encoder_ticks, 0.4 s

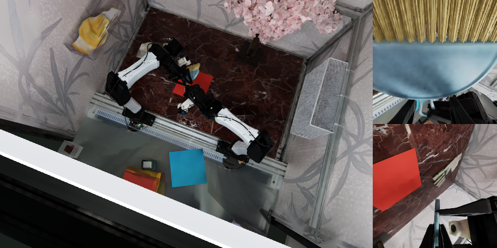R joints 68 79 62 -22 14 -109, 194 56 214, 51 61 -61, -3 72 69, 3. L joints -23 86 77 -67 46 -35, 224 74 215, -13 -72 -68, 14 -69 71, 42. Camera -177 -76 1176, 19 8 -98, 36 -93 0
2823,2947,2756,1794,2204,811,3,1784,3023,2919,1286,2569,1651,42

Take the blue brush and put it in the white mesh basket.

2794,2915,2765,1723,2190,882,0,1850,2998,2979,1119,2539,1848,43
